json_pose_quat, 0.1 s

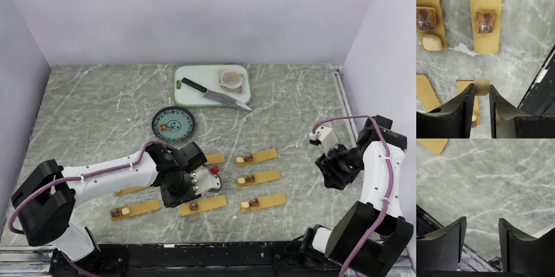R 190 -368 129, 25 29 -92, 74 -67 -1, 40. L 148 71 72, 2 -21 -98, -98 -21 2, 19. Camera -179 6 955, 52 -3 -85, -2 -100 3
{"right": {"position": [0.190, -0.368, 0.129], "rotation": [0.084, -0.896, -0.398, -0.176], "gripper": 0.040}, "left": {"position": [0.148, 0.071, 0.072], "rotation": [0.077, 0.774, -0.624, 0.076], "gripper": 0.019}}

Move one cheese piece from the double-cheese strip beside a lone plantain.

{"right": {"position": [0.190, -0.369, 0.129]}, "left": {"position": [0.150, 0.049, 0.061], "rotation": [0.070, 0.784, -0.610, 0.090], "gripper": 0.018}}
